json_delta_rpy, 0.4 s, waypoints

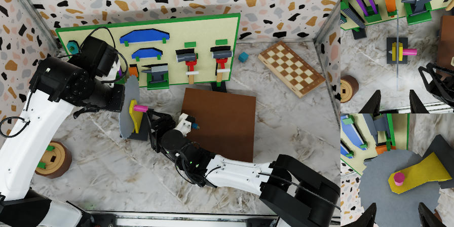R 302 91 162, 76 60 -27, -38 7 -92, 62. L 308 178 277, 34 -5 -94, -14 -99 0, 40. Camera -13 -21 860, 44 7 -90, 3 -100 -6

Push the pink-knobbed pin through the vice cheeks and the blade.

{"done": true}
